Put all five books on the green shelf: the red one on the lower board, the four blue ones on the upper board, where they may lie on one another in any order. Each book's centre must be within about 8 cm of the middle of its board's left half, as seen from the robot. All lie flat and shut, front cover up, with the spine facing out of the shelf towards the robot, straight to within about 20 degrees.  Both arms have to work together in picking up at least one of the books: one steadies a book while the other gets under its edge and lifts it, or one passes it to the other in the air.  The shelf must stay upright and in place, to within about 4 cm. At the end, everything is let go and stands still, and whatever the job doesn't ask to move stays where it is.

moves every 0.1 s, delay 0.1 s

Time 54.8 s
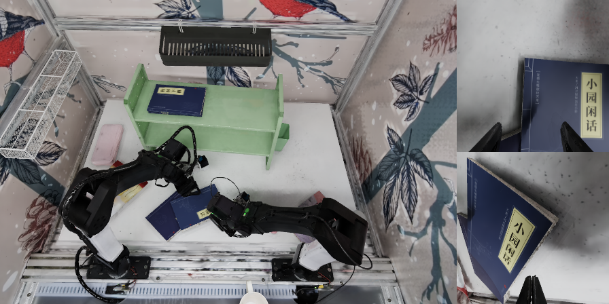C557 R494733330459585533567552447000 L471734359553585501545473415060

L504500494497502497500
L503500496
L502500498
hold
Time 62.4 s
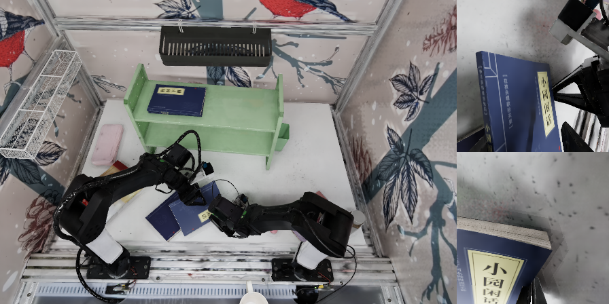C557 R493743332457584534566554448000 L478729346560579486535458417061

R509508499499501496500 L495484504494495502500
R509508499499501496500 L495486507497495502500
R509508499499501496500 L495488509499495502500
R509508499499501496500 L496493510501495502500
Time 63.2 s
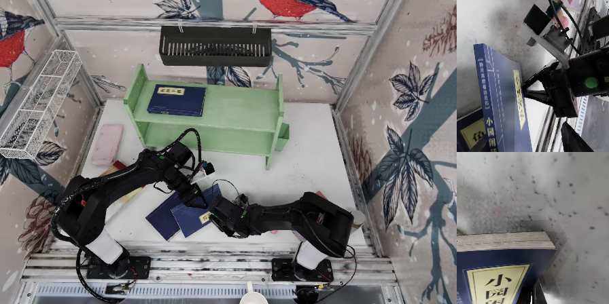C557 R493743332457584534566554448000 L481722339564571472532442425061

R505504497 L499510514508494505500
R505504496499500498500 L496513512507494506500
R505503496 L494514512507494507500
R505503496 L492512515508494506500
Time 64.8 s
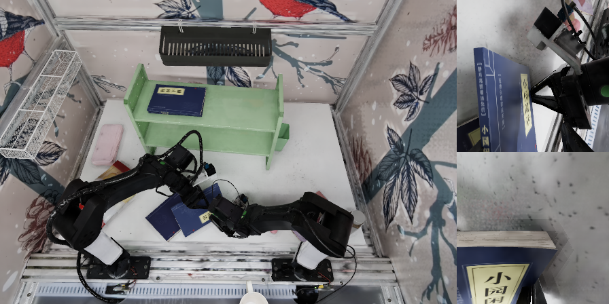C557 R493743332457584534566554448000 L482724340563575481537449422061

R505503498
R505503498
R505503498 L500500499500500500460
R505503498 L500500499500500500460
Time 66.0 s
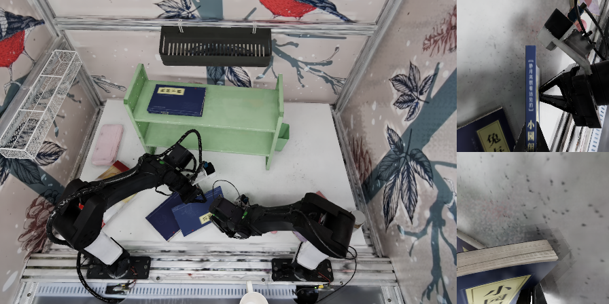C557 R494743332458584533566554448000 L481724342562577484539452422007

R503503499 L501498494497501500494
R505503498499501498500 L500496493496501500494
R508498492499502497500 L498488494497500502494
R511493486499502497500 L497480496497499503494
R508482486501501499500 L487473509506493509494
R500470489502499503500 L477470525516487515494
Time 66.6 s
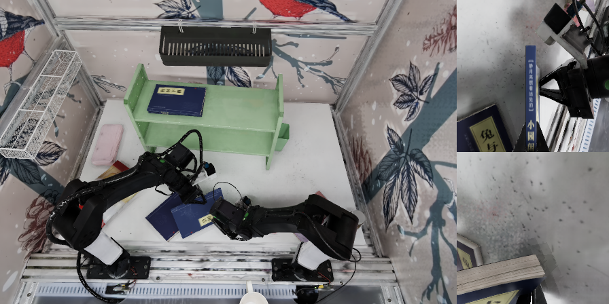C557 R496743330461586533567551446000 L481723340561577480538449423007

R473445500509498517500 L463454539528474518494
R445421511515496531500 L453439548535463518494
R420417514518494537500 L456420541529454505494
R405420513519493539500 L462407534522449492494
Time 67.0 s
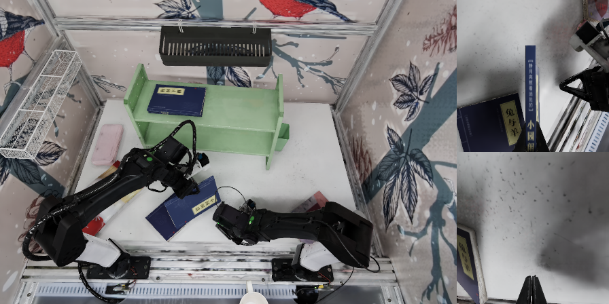C557 R499737324461586532569550449000 L474707345554584507556470423007

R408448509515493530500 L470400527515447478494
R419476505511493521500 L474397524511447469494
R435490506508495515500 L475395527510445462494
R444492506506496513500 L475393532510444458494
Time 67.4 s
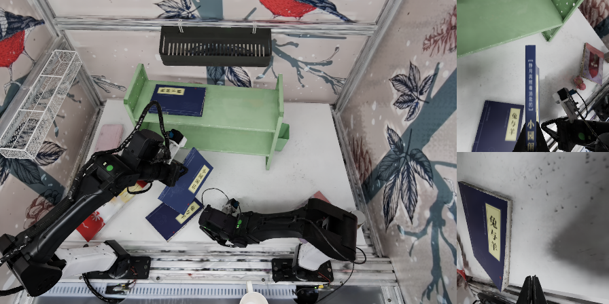C557 R484737323452581533569558457000 L467679348559569541578465448007

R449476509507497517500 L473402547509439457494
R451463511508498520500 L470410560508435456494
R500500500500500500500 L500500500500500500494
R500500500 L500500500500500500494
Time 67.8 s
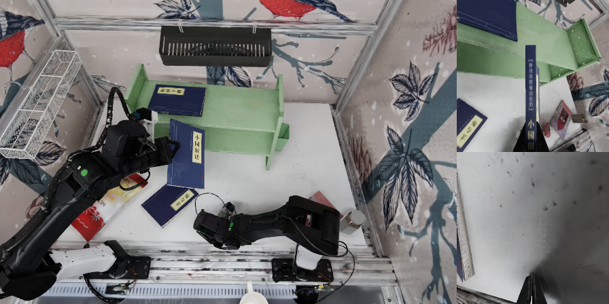C557 R482743322456584532572555457000 L464657354554550568578440482007

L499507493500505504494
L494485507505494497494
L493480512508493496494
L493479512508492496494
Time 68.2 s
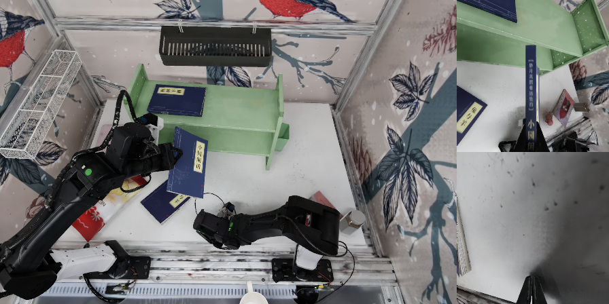C557 R482743322456584532572555457000 L465663350557557559579442479007

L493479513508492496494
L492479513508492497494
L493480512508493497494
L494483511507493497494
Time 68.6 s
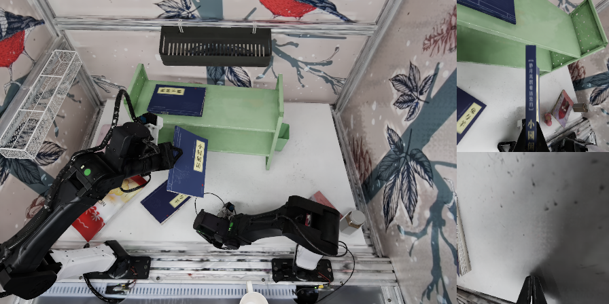C557 R482743322456584532572555457000 L465661351557556560578442479007

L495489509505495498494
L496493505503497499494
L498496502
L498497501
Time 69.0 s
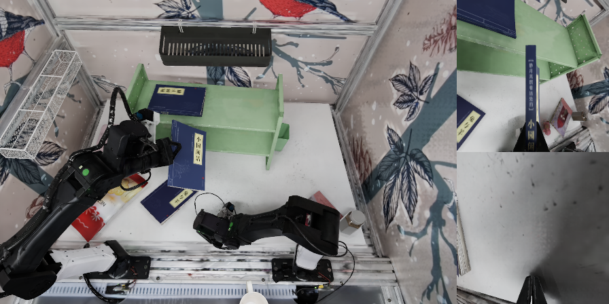C557 R482743322456584532572554456000 L464658353556551565578441480007

hold
hold
hold
L501502499
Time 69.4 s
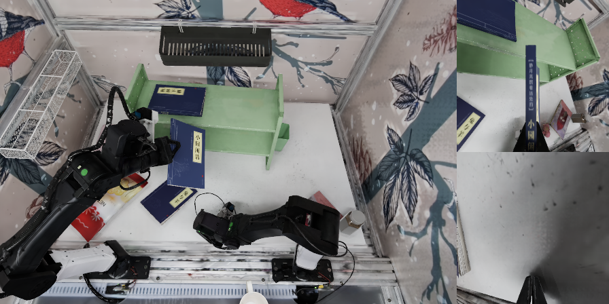C557 R482743322456584532572554456000 L464657353555551566578441480007

L501502499
L501502499
L501502499
L501502499
L501502499
L500502499
R502494499 L483490506500484492494
R504488499500500498500 L465478513500468484494
R503480499 L453468524502452474494
R498471500 L448461533503444468494
R488466503502500506500 L458463545505440464494
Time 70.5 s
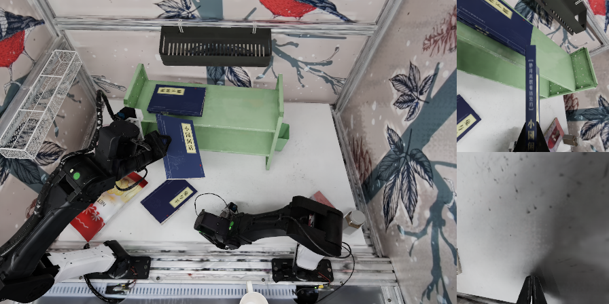C557 R487743321463588530576547455000 L456652356542544579572430501007

R478461506503500511500 L468469553506439462494
R468462509505499517500 L481485560509439464494
R461463510506499520500 L488498560511440468494
R456466511507499522500 L490514564513444475494
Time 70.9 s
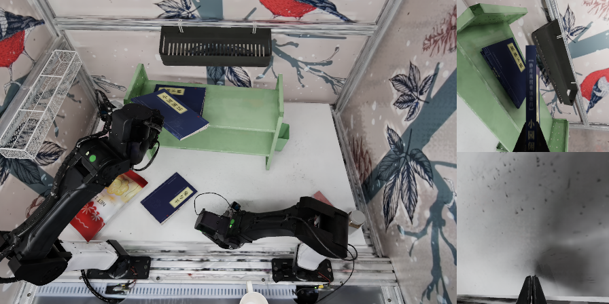C557 R489740320468590529579542455000 L451644372503533594535411529007

R450466513508499525500 L488520567515448480494
R446466514508499527500 L489527564512462488494
R444468514509498527500 L489530561509474495494
R447472513509498526500 L491531545506485499494
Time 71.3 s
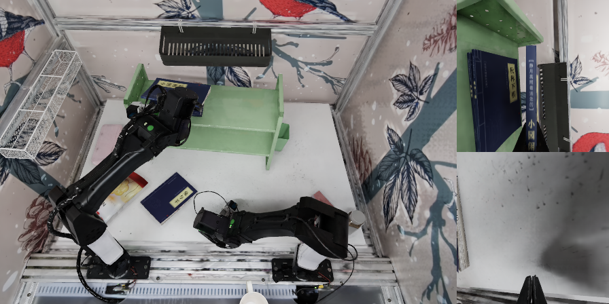C557 R485738321460587531575550457000 L454654394468528590506405531007

R448473512509498525500 L495531534504492500494
R453473511508499524500 L497528520502495501494
R458474511507499522500 L497531511498496504494
R465475510506499519500 L497526506497497505494
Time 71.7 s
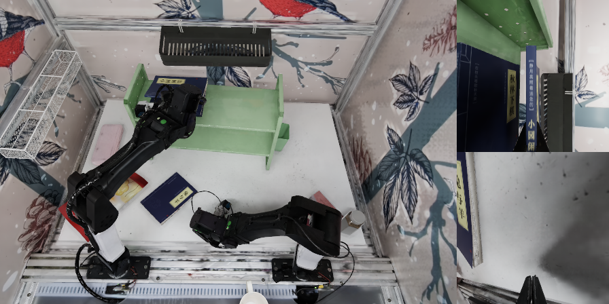C557 R479739323452582533571557459000 L453662404461524589501404527007

R469476509506500517500 L497521503496497505494
R472475508505500516500 L497516502497497505494
R473476508505500515500 L496515502497497505494
R474475507505500515500 L496515502496497505494
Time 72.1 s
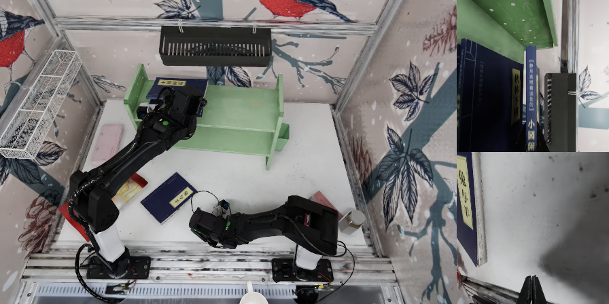C557 R477739323450580533570560460000 L453664405461524589500404527007

R474476507505500515500 L496516501496497505494
R474475507505500515500 L496516501496498505494
R476477507504500514500 L497512500496498505494
R479479506504500512500 L498506499498499503494
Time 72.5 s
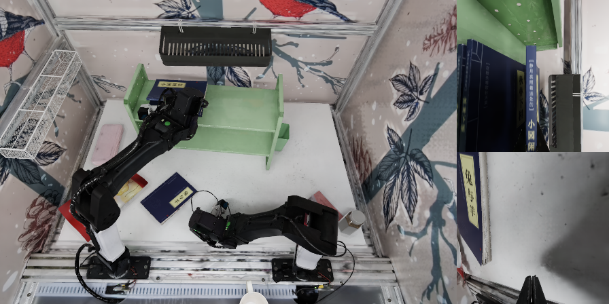C557 R475738323448578534568562461000 L452667406459525588503404528007

R482482505503500511500 L498500499
R485484504503500509500 L499499499
R489487503502500507500
R493491502501500504500
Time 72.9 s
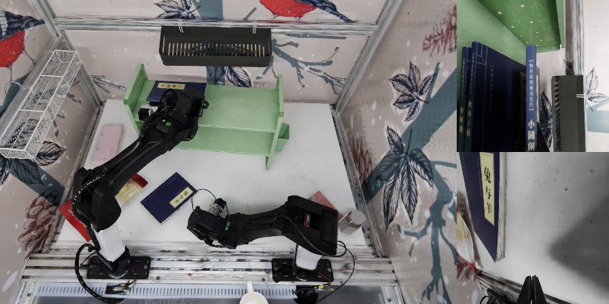C557 R473736324443574536564567462000 L452668406458525587504404529007

R496494501
R497496501
R498496501
R498497500
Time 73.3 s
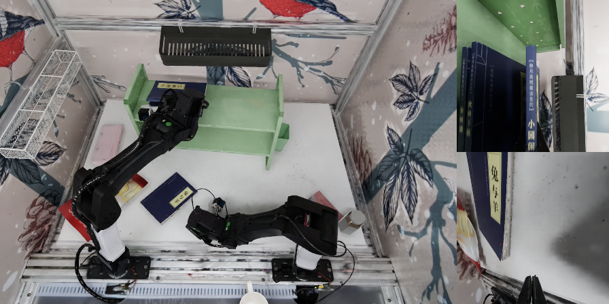C557 R471734325441572537562569463000 L452668406458525587504404529007

R498497501
R499497500
R499498500
hold
hold
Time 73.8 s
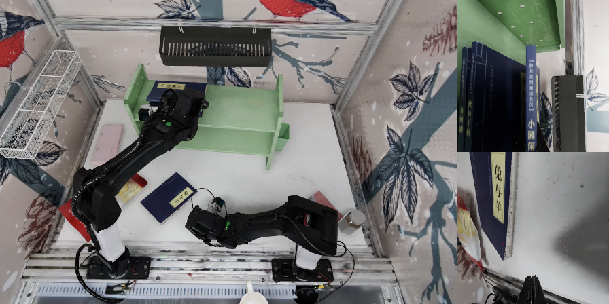C557 R471734325441572537561570463000 L452668406458525587504404529007

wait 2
L500500499499500501540
L500501499499501501540
L501503499497502500540
L503504500497503498515
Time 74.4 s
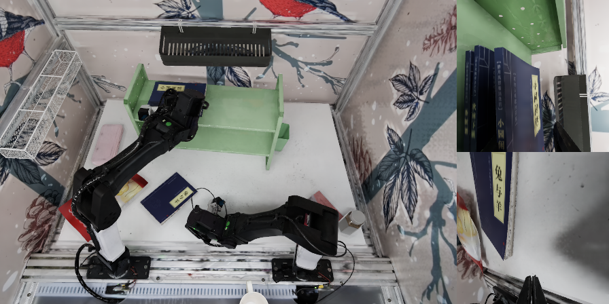C557 R471734325441572537562570463000 L452668405457526587507405531048

L504507501490506496508
L506511502484510495500
L506511504481512493500
L507516505478513493500
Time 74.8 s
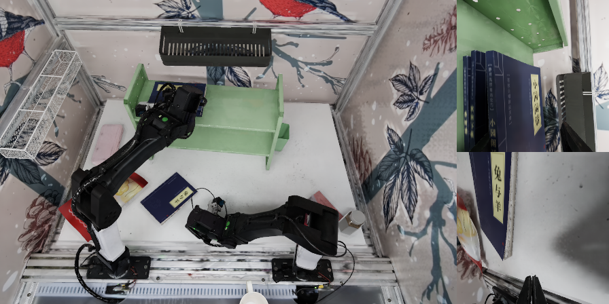C557 R471734325441572537562570463000 L451666405461533586508408539059

L508519503480512492500
L508518499482510491500
L508518484484510492500
L507514472486509492500
